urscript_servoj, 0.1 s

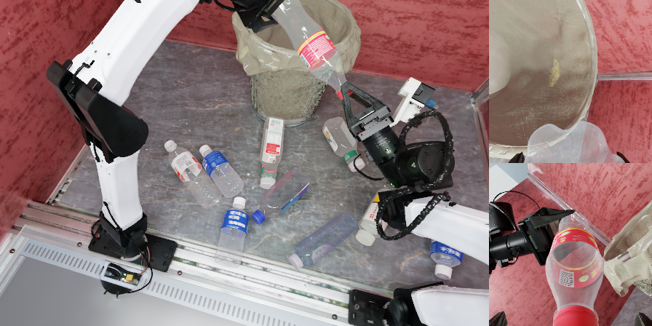R joints 26 79 26 77 -21 64, 313 -88 305, 61 70 36, 64 -17 -75, 84. L joints -25 109 133 -59 11 -62, 440 64 377, 64 -51 -58, 21 -60 77, 58. Camera -120 2 701, 51 13 -85, 25 -97 0
servoj([0.4516, 1.3800, 0.4581, 1.3366, -0.3716, 1.1144]) # right
rq_move(19) # right
servoj([-0.4331, 1.9058, 2.3211, -1.0344, 0.1897, -1.0882]) # left
rq_move(93) # left

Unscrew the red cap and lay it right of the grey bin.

servoj([0.4544, 1.3896, 0.4625, 1.3382, -0.3643, 1.1066]) # right
rq_move(166) # left
